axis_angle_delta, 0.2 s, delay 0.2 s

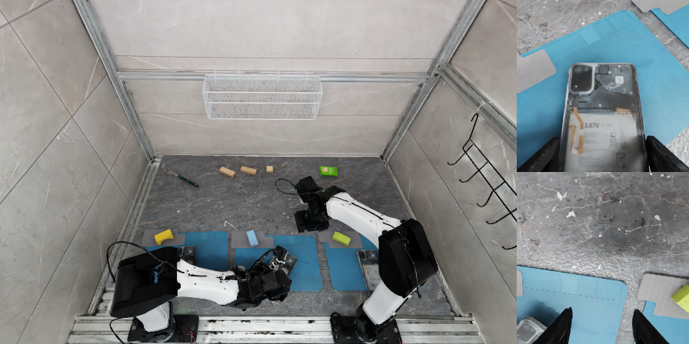R 308 -155 80, 17 3 -98, 15 -99 0, 56. L 154 -37 40, 54 -40 -74, -54 -84 6, 77. Camera -133 31 891, 66 -1 -75, 1 -100 1

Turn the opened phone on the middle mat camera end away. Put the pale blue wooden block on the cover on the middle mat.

right position: 1.0 -6.9 1.4; rotation: 0.11 -0.91 -0.41 7.4
left position: 1.2 0.6 0.4; rotation: 0.11 -0.17 0.98 19.9; gripper: 5.6
